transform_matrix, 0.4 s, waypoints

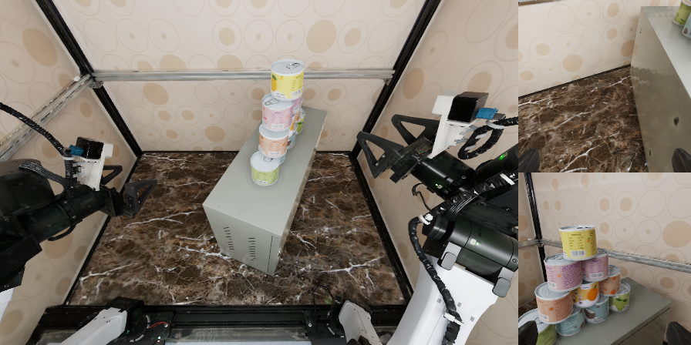R 248 -293 556, 86 51 8, 51 -86 -2, 97. L 244 221 428, 84 -38 -38, -41 -91 0, 97. Camera -57 -59 799, 64 -1 -77, -2 -100 0
right matrix: -0.059 0.510 0.858 0.248 -0.059 -0.860 0.507 -0.293 0.997 -0.021 0.080 0.556; gripper: 0.097
left matrix: 0.345 -0.415 0.842 0.244 -0.155 -0.910 -0.384 0.221 0.926 0.002 -0.379 0.428; gripper: 0.097

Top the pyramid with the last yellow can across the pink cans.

done
